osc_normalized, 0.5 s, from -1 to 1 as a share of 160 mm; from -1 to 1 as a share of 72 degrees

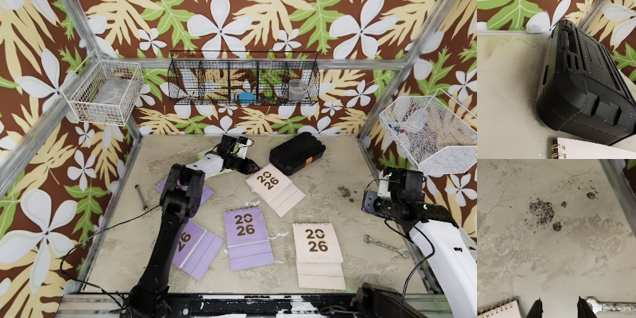R 275 -372 166, 53 -20 -83, -35 -94 0, 29. L 524 -16 22, 18 -81 -56, -69 -51 51, 34. Camera -45 62 795, 63 0 -78, 0 -100 0

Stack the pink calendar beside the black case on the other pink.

[0.000, 0.000, 0.000, 0.000, 0.000, 0.000, 0.40, -0.027, -0.021, -0.012, 0.000, -0.002, -0.002, 0.44]
